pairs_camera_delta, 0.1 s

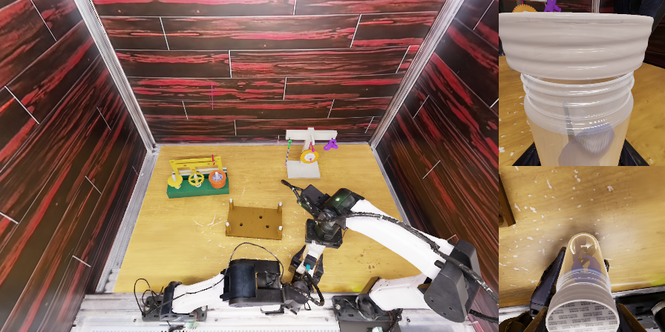R 220 247 759, 0 63 77, 98 14 -11, 55. L 222 307 827, 50 -65 57, 86 38 -33, 55. Camera 885, -1 -63 -77

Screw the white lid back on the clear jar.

R: position x=+1 y=+2 z=+3 rotation rx=+0.1 ry=+0.2 rz=+0.3 grip=-41 | L: position x=+0 y=+0 z=+0 rotation rx=+0.0 ry=-0.1 rz=-0.1 grip=-41
